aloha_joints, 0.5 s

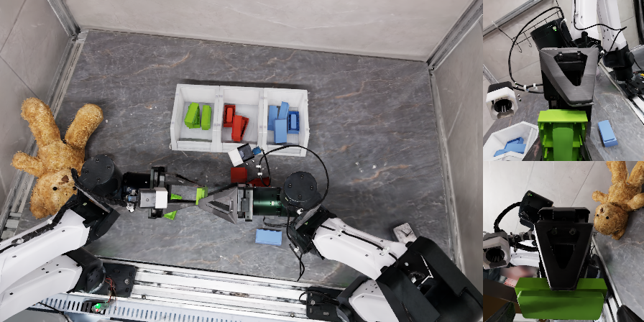R joints 46 83 26 57 -50 67, 161 36 214, -9 100 -1, 40 2 -92, 87. L joints -25 62 14 46 63 27, 170 58 222, 3 -100 0, -90 -3 -43, 31. Camera -28 -41 878, 39 3 -92, 11 -99 2
[-0.431, 1.075, 0.250, 0.807, 1.097, 0.468, 0.33, 0.798, 1.445, 0.446, 1.000, -0.880, 1.174, 0.92]

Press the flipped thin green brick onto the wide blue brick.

[-0.431, 1.075, 0.250, 0.807, 1.097, 0.468, 0.19, 0.802, 1.464, 0.479, 1.012, -0.856, 1.182, 0.94]
